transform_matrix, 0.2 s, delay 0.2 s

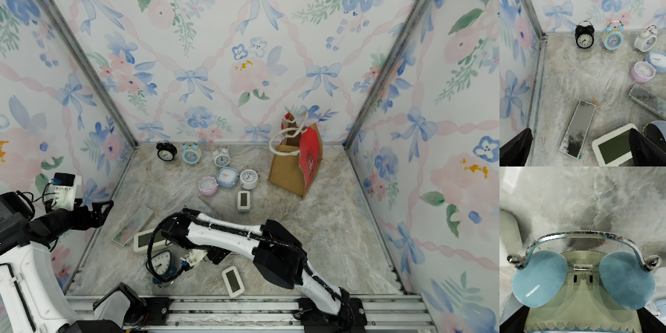R 191 52 76, 23 -28 -93, 77 64 -1, 82. L 243 409 261, 80 -6 -60, -7 -100 0, 91. Camera -46 -48 796, 63 0 -78, 0 -100 0
right matrix: -0.603 0.765 0.226 0.191 0.711 0.643 -0.285 0.052 -0.363 -0.011 -0.932 0.076; gripper: 0.082
left matrix: 0.598 -0.073 0.798 0.243 -0.042 -0.997 -0.060 0.409 0.801 0.002 -0.599 0.261; gripper: 0.091

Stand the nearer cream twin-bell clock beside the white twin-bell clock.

right matrix: -0.437 0.844 0.310 0.222 0.873 0.481 -0.079 0.064 -0.216 0.237 -0.947 0.165; gripper: 0.061
left matrix: 0.598 -0.072 0.798 0.243 -0.042 -0.997 -0.059 0.409 0.800 0.002 -0.600 0.261; gripper: 0.092
